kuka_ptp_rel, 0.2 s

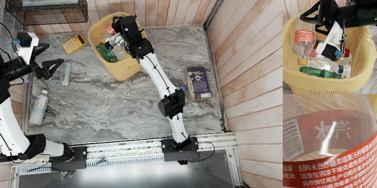R joints 26 127 132 -29 2 -111, 581 -35 314, 83 37 -41, 20 49 85, 58. L joints 1 98 140 -78 49 25, 350 187 488, 56 -73 -39, -78 -62 6, 80. Camera 21 -95 1075, 26 -2 -97, -8 -100 0

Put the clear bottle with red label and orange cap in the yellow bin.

R: PTP_REL {A1 0.11, A2 0.32, A3 -0.55, A4 0.50, A5 -0.07, A6 -0.09}
R: GRIP(36.9)
L: GRIP(79.9)
